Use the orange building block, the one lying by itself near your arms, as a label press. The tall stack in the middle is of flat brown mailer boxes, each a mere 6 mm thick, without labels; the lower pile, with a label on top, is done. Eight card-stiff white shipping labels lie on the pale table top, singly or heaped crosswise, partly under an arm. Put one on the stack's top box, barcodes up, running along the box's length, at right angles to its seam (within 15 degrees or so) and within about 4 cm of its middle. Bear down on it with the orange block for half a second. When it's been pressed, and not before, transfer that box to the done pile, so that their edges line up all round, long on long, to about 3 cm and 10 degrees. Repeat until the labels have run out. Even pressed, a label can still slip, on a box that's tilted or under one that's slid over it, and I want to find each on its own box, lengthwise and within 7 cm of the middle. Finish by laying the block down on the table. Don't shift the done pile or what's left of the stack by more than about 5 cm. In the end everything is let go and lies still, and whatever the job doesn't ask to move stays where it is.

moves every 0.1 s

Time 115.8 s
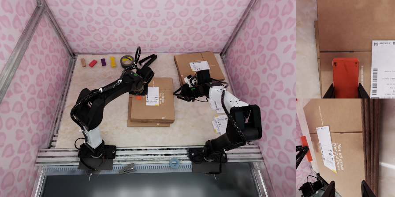C561 R546707372423561519561579490034 L491712374502592538600497502029

R526495498515495544495 L557509494499496502490
R514504500515496537500 L546513495499498502490
R500512501511496529500 L523522491497498504490
R494516498507497523500 L509528491496499506490
R491510499504498516500 L494539485492499510490
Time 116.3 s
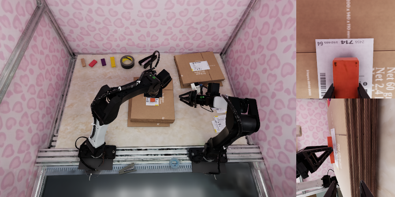C561 R551716372407528524528596495031 L508718373502593536600497502029

R490506500502499511500 L487547480488500513490
R488502500500499507500 L484548479488500514490
R486503497499498505500 L481554477486500515490
R487504493497498504500 L481553477486500515490
R490506492497498503500 L481553477487500514490
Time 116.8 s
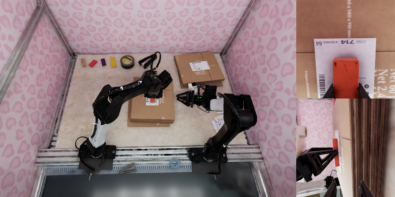C561 R547716373406522524522597498031 L508719373500593536600499502029

R495507492496499502500 L481553477487500514490
R497508492496499502500 L481552477487500513490
R499508492496499501500 L480552478487500514490
R499508492497499501500 L480552478487500514490
R499508492497499501500 L489518488495499508490
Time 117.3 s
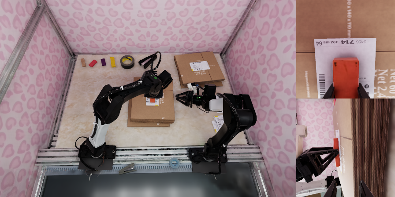C561 R546716373405522524522598497031 L508719373500593536600500502029

R499508492497499501500 L498484499502499501490
R499506493497499501500 L498480499502500501490
R500503495 L499477500502501500490
R500500497 L483480505501503500490
R500500498 L467482510501505501490
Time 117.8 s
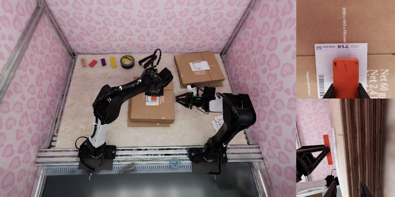C561 R546718372405522523521598494031 L508714375502593538600498501029

L445486517501505501490
L430491521501506501490
L426497521500505500490
L428499521500505500490
L445503517501504499490
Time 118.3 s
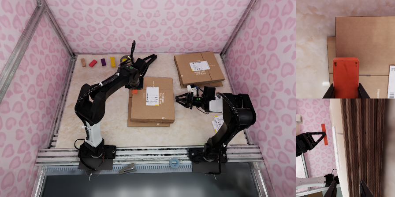C561 R546718371405521523521598495031 L478713385499593537600499504029

L459506513501503499490
L483512504501503499490
L498515499501502499490
L505515493499503499490
L505515491498502499490
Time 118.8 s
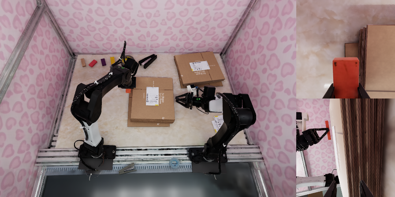C561 R546718371405521522521598495031 L470717388499592538600499505029

L503511492498502500490
L502510491498502500490
L503508492498502500490
L502507492497502500490
L502506492497502500490
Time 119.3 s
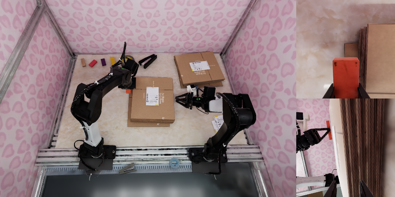C561 R546718371405521522521598494031 L470718388500592539600498505029

L503506492497502500490
L502506492
L501505494
L500503496
hold
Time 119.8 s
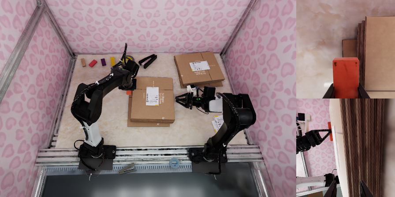C561 R546718371405521522521598494031 L471720386500593537600498503029

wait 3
R500500500500500500492 L503501496500499500490
R500500500500500500492 L507502493500497500490
L514501490
L518499489501496500490
L521498487501496500490
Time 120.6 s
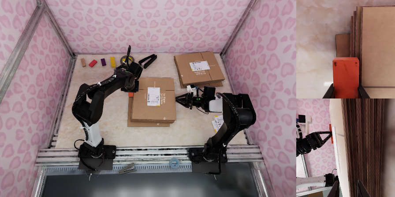C561 R546718371405521522521598494024 L475720383499593537600500503029

L523498485500497500490
L522498485
L521498488500498499490
L513498494500498499490
L510498496499499498490
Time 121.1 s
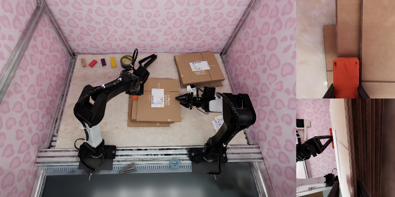C561 R546718371405522522521598494024 L481720379497593537600502503029

R500499500501500500477 L504494497499501498490
R500499500501500500477 L499490498499502498490
R499500500500500500490 L481485495499503498490
R500506500495502499492 L465479494500504497490
R500500502495503500492 L444477490501503497490
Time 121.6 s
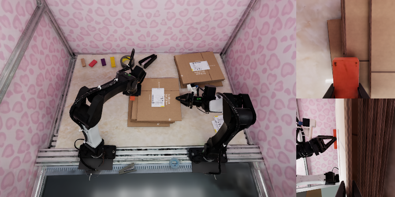C561 R546716371404518521519598500009 L475719376500594535600500500029

R500493503497502502492 L433477490502502498490
R499479504501502507492 L442483491502501499490
R499466505506501511493 L456488493502500499490
R500461502508501514493 L478492497502500499490
R502460500508501515495 L490494499
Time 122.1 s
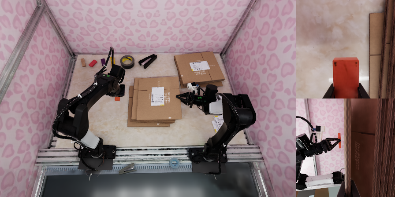C561 R545710371403509523508600498006 L455714373500594535600499502029

R502475500505501512495 L498494501
R501486499504499509495 L498494501
R501487498507498505495 L498494502
R501486497509498503495 L498494502
R501485496510498501495 L498494502
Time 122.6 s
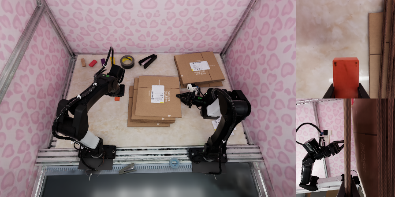C561 R545710372403501525499600493006 L455714373501593536600499502029

R501487496510498501495 L498496502
R501490496508497500495 L499498501
R501490497508497500495
R502492497507498500495
R501493499507499500495
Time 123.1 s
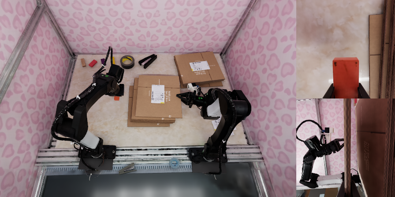C561 R545708371403499524498600496006 L455713373501593537600498502029

R501494500505499500495
R500498500
hold
hold
hold
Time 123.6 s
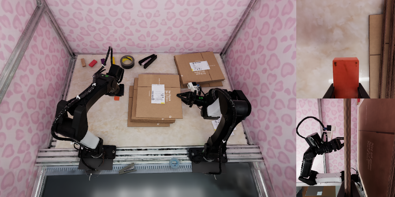C561 R545706371403498522498600501006 L455713373501593537600498502029

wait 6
R505499508500506500495
R509499514500511500495
R520498524500519500495
R528497532500526500495
R538496538500533500495
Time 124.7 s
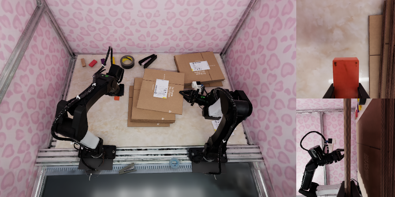C561 R551707378408499539498600499006 L455713373501593537600498502029

R544494541500538499495
R548492542501540499495
R550489542502541499495
R551489540503541499495
R553490538502541499495
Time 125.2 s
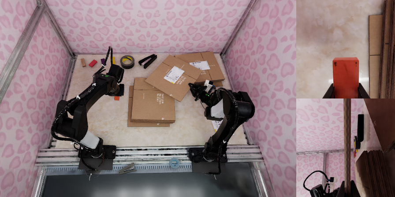C561 R568708393436502577499600497006 L455713373501593537600498502029

R555490536502541499495
R557489535503541498495
R557486535504541498495
R556487534504540498495
R550490530504537499495
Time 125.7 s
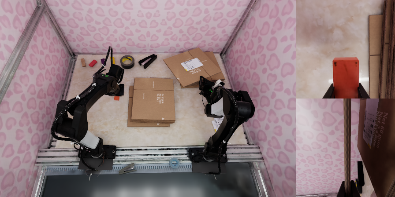C561 R589707406480502598501600498006 L455713373501593537600498502029

R542496527503533499495
R530503521502525499495
R521506517502518499495
R510511511501510500495
R502514507501504500495
